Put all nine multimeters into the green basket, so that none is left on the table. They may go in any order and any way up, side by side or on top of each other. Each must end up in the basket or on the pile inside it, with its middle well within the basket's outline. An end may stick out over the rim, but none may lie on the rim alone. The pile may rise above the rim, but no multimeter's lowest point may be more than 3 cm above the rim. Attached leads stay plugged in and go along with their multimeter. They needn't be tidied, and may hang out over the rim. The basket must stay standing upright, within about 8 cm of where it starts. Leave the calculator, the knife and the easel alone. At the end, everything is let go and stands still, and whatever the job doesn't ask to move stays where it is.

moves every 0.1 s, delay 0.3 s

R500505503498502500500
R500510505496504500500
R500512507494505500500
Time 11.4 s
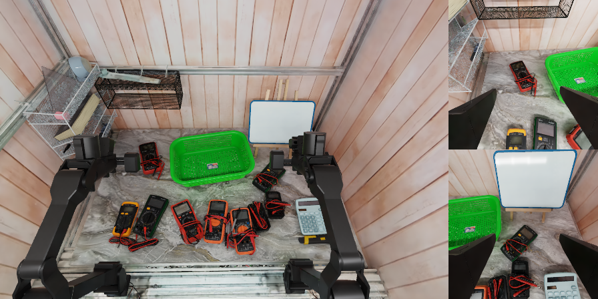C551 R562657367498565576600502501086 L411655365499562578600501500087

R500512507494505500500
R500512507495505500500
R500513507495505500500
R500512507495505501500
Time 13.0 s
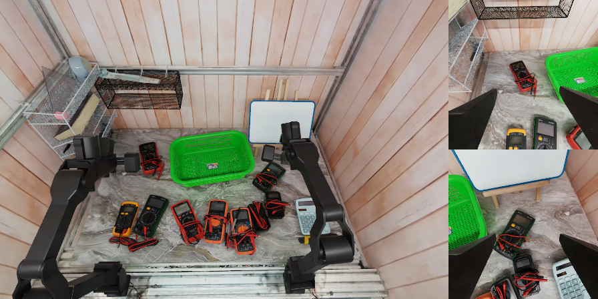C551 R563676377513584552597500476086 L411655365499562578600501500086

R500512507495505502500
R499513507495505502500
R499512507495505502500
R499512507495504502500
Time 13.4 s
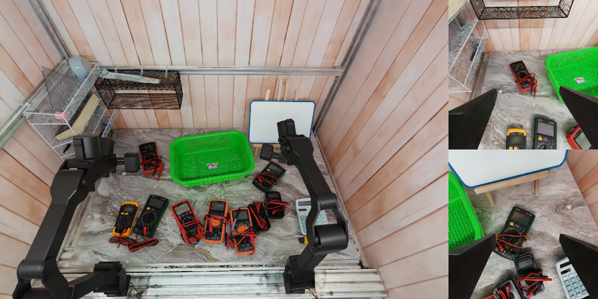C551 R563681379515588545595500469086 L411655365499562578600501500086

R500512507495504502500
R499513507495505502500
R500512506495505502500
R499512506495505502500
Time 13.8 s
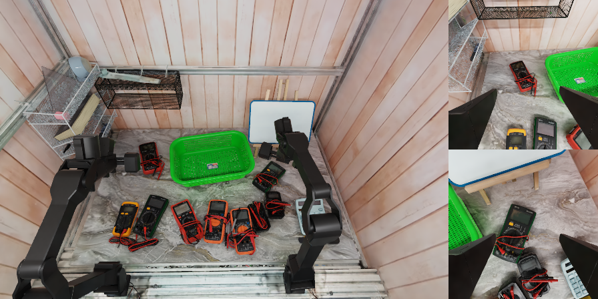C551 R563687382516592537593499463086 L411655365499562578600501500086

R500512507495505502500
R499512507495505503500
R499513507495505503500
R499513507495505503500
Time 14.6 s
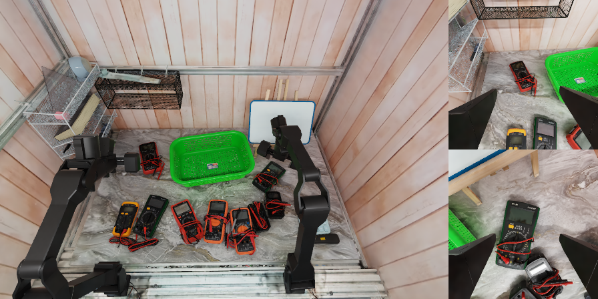C551 R562696387514596522587498451086 L411655365499562578600501500086

R499506504498503501500
R500507504498503502500
R500508504497503502500
R500507504497503502500
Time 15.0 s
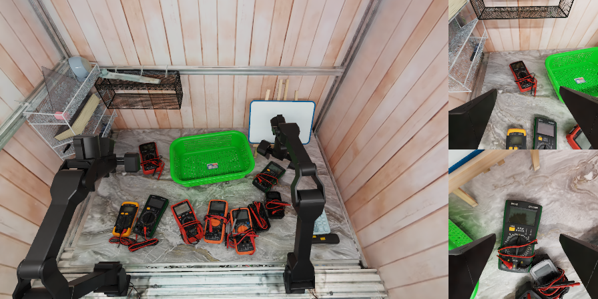C551 R562700389512598516584498446086 L411655365499562578600501500086

R499506504497503502500
R499504503
R499503502
R499504502499501501500
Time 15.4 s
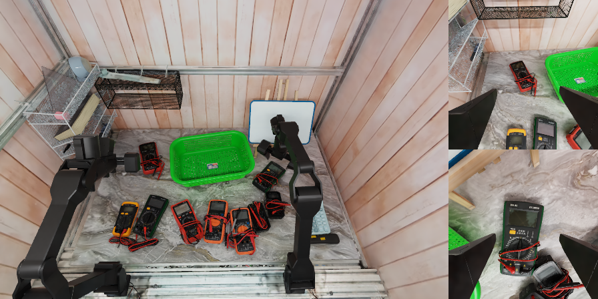C551 R562703391511599511582497442086 L411655365499562578600501500086

R500504502
R500503502499502501500
R499504502499502501500
R499504503499502501500
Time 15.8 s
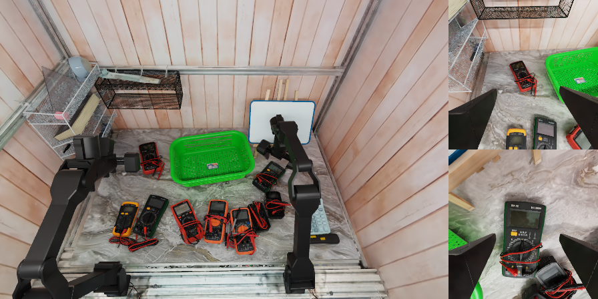C551 R562704391510599510581497441086 L411655365499562578600501500086

R499504502498502501500
R500503502
R500503502499502501500
R500503502499501502500
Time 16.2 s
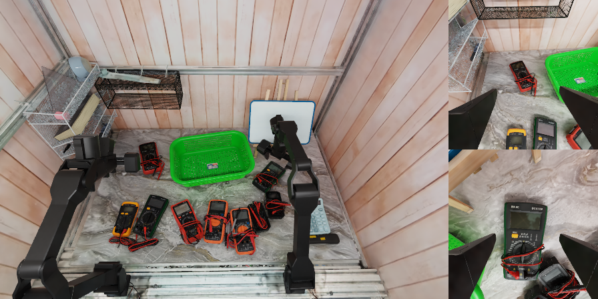C551 R562706392509599508579497439086 L411655365499562578600501500086

R499503502499501502500
R499504503499501501500
R499504502498502501500
R499504502
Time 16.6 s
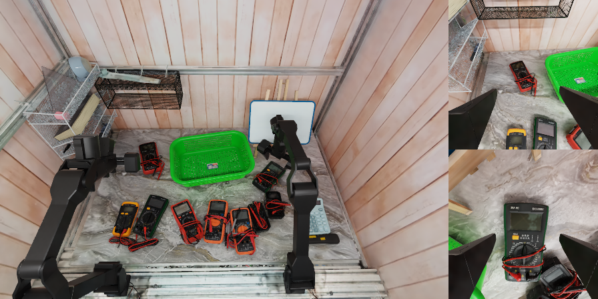C551 R562707393508600506578497438086 L411655365499563578600501500086

R500504502499502501500
R500504502499502501500
R499502502
hold
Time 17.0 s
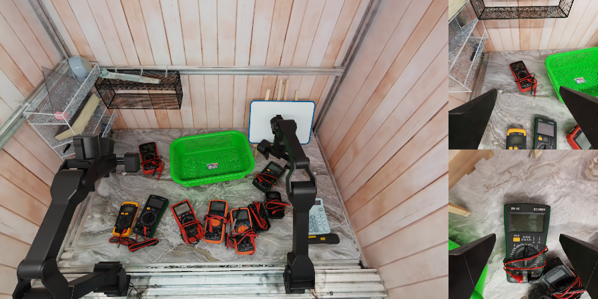C551 R562709394507600503577497436086 L411655365499563578600501500086

hold
hold
R500505502
R500510503500501501500
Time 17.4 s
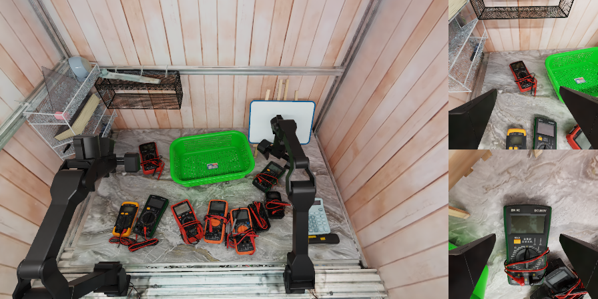C551 R562710394506600503576497435086 L411655365499563578600501500086

R500513502
R500513500
R500509500
R499507500
R499507500
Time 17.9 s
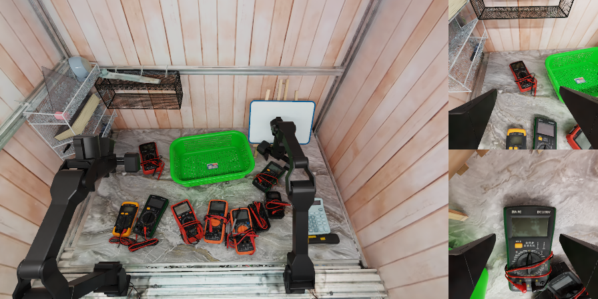C551 R562714395505600502575497434086 L411655365499563578600501500086

R499508499
R500507499
R499505500
R499504500
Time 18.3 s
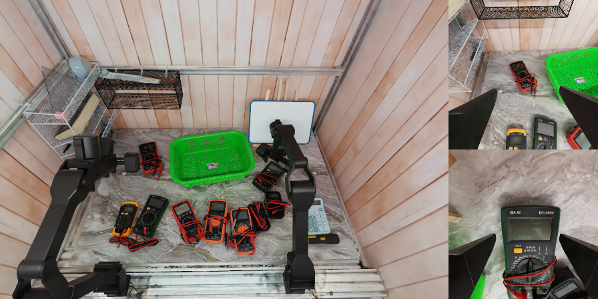C551 R562717394505600502575497434086 L411655365499563578600501500086

R499504500
R500504500
R500503500
R500504499
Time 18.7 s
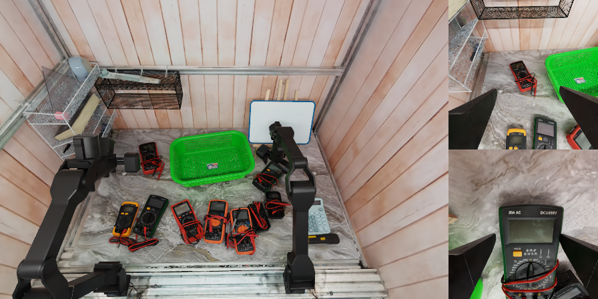C551 R562719394505600502575498434086 L411655365499563578600501500086

R499505500
R499505500
R499505500
R499504500
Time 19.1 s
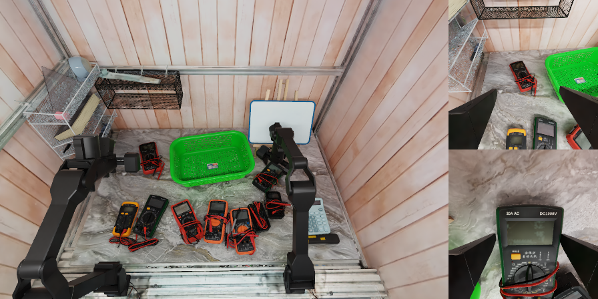C551 R562721394506600503575497434086 L411655365499563578600501500086

R500504500
R499504500
R500504500
R499505499
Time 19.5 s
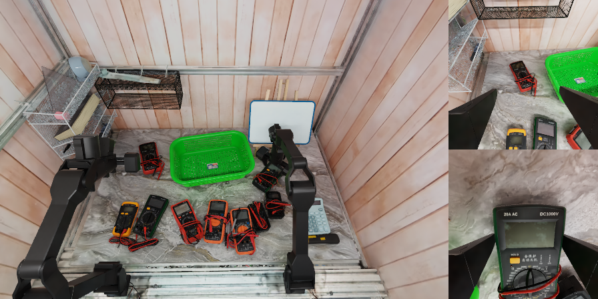C551 R562722394506600503575497434086 L411655365499563578600501500086

R499504499
R499504500
R500504500
R500502500
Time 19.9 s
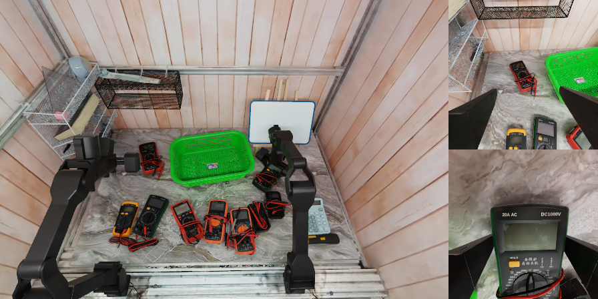C551 R562724394506600503575497434086 L411655365499563578600501500086

hold
hold
hold
R500500500500500500460
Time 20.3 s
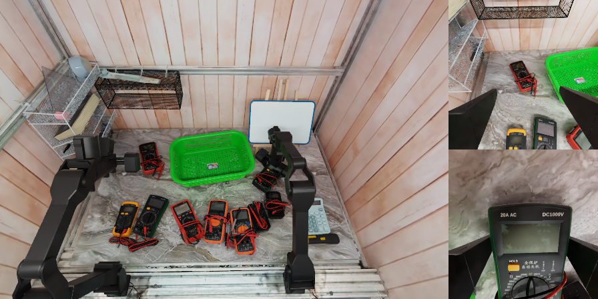C551 R562725394506600503575497434086 L411655365499563578600501500086

R500500500500500500460
R500500500500500500460
R500500500500500500460
R500500500500500500460
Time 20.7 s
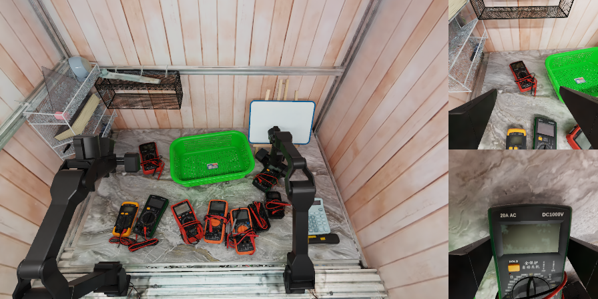C551 R562725394506600503575497434079 L411655365499563578600501500086

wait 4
R500495500
R500490500
R500486500
R500485501
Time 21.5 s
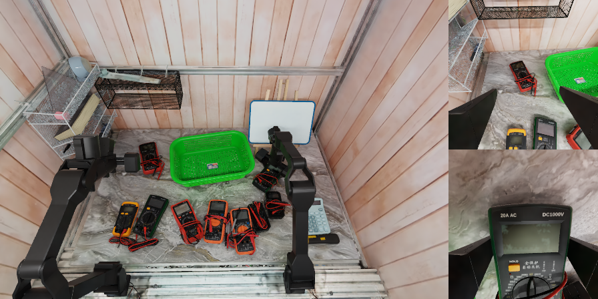C551 R562725394506600503575497434079 L411655365499563578600501500086

R500485501
R500486501
R500486500
R500486500
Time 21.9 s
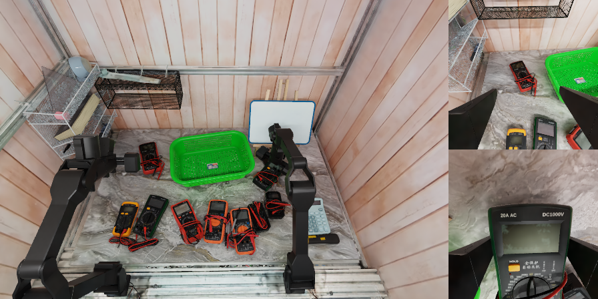C551 R562720394506600502575497434079 L411655365499563578600501500086

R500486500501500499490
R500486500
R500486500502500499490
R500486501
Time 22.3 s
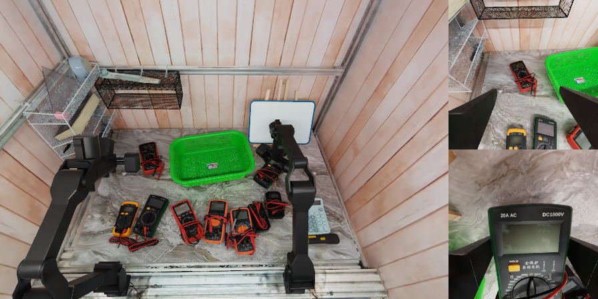C551 R562716394506600502575497434079 L411655365499563578600501500086

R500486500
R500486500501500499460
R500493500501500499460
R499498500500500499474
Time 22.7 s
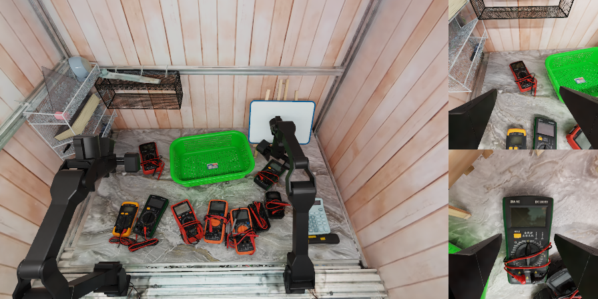C551 R561709394507600504575498434048 L411655365499563578600501500086

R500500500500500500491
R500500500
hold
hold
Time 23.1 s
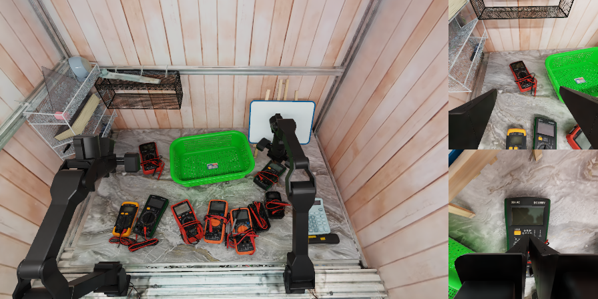C551 R561707394508600505575497434000 L411655365499563578600501500086

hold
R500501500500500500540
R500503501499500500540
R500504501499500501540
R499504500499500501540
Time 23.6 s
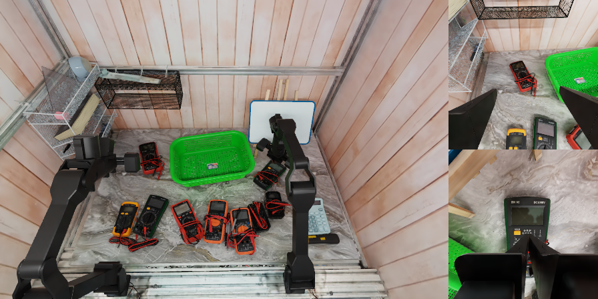C551 R561707394508600505575497434008 L411655365499563578600501500086

R499504500499500500538
R500505500499500500528
R500505500499500501506
R500505500
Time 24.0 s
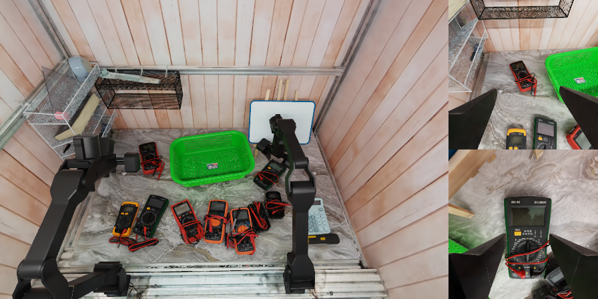C551 R561708394507600504575498434068 L411655365499563578600501500086

R500505501
R500505501
R500504500
R500505500499501501500
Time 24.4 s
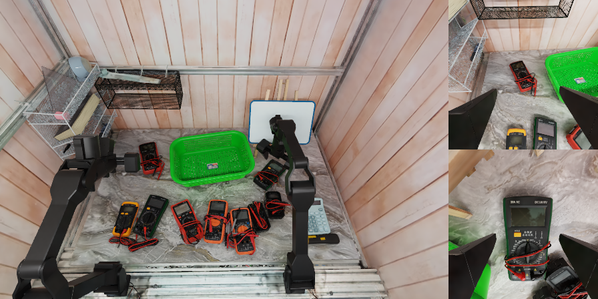C551 R561710395506600503575497434085 L411655365499563578600501500086

R500504500
hold
hold
hold
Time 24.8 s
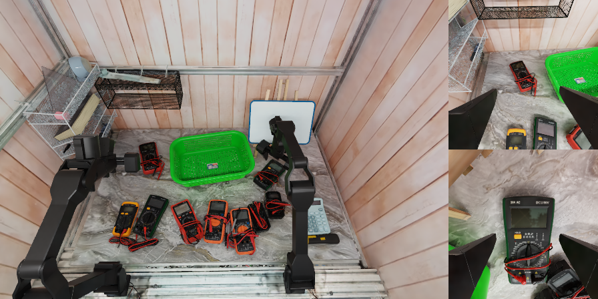C551 R561712395506600503575497434085 L411655365499563578600501500086

hold
R500506499500499499500
R500510499
R500509499
R500507500
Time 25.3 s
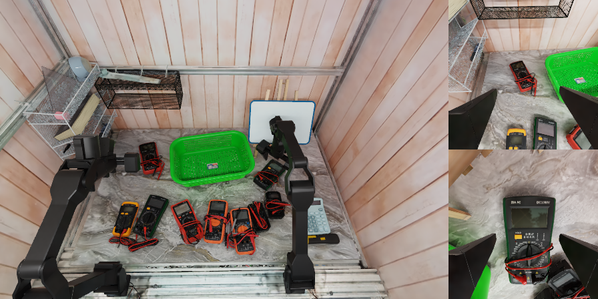C551 R561712395505600502575497434085 L411655365499563578600501500086

R500507500
R500509499
R499507499
R499506499
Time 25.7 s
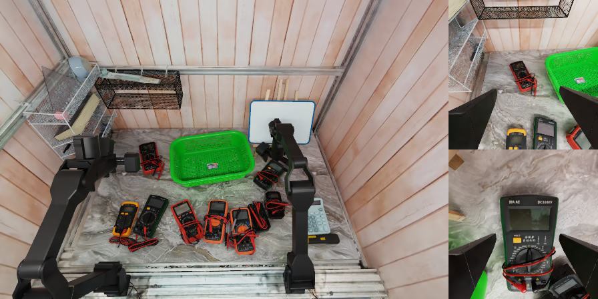C551 R561716395506600502575497434085 L411655365499563578600501500086

R499505500
R500505500
R500504499
R500505499
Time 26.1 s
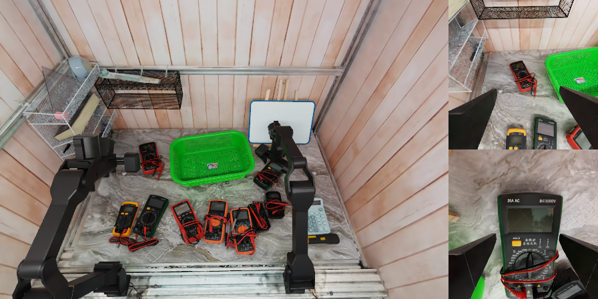C551 R561718394506600502575497434085 L411655365499563578600501500086

R499504500
R499503500
R499504500
R500505499
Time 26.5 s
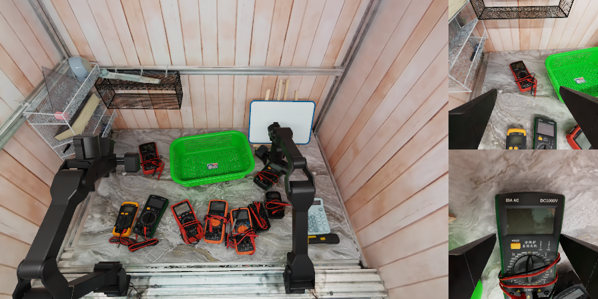C551 R561720394506600502575497434085 L411655365499563578600501500086

R500505499
R499505499
R499504500
R499504499
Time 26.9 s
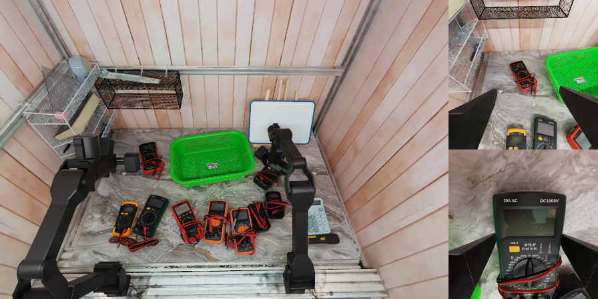C551 R561722394507600502575497434085 L411655365499563578600501500086

R500504500
R500505500
R500505499
R499505499
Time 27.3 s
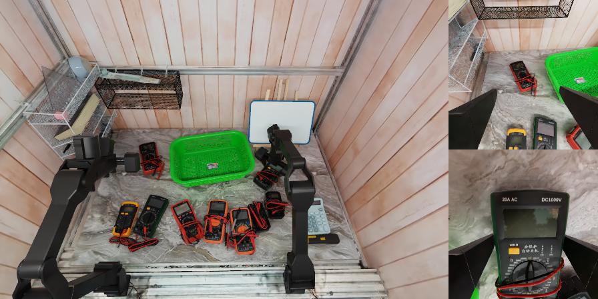C551 R561723394507600503575497434085 L411655365499563578600501500086

R499503499
hold
hold
hold
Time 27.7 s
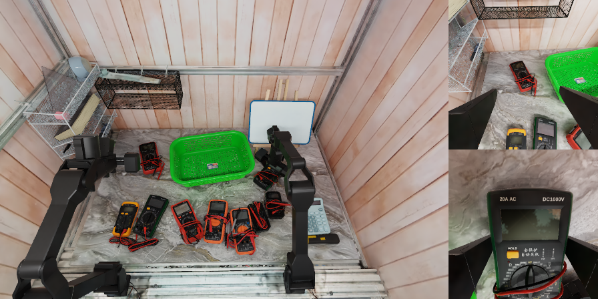C551 R561725394507600503575497434085 L411655365499563578600501500086

R500500500500500500460
R500500500500500500460
R500500500500500500460
R500500500500500500460
R500500500500500500460
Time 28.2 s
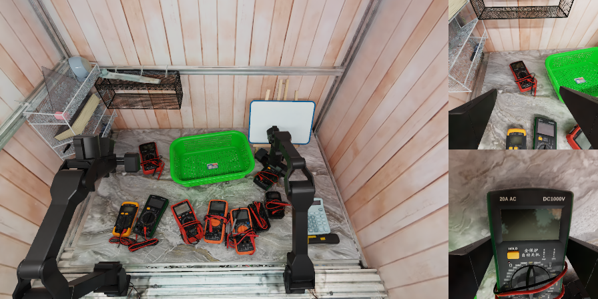C551 R561725394506600503575497434079 L411655365499563578600501500086

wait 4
R500494500
R500489500
R499487500
R499487501
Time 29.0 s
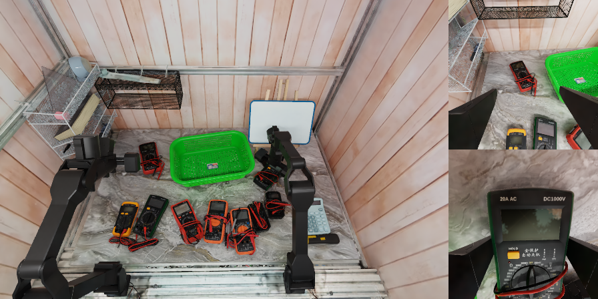C551 R561725394506600503575497434079 L411655365499563578600501500086

R500486501
R500486501
R500486500
R500486501
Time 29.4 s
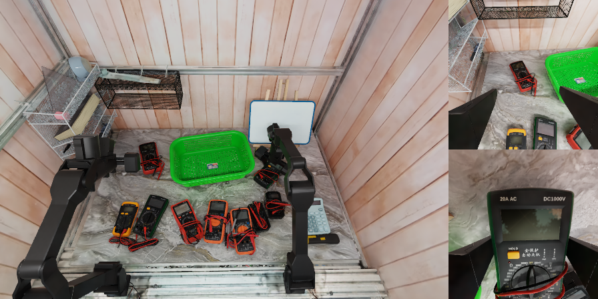C551 R561720394506600502575497434079 L411655365499563578600501500086

R500486501501500499490
R500485501
R500486500502500499490
R500486500
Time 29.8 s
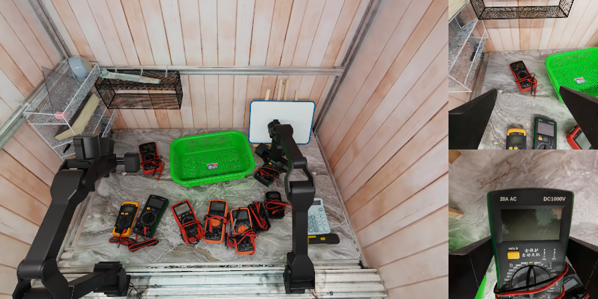C551 R561715394506600502575497434079 L411655365499563578600501500086

R501487500
R501486501501500499490
R500491501
R500497501
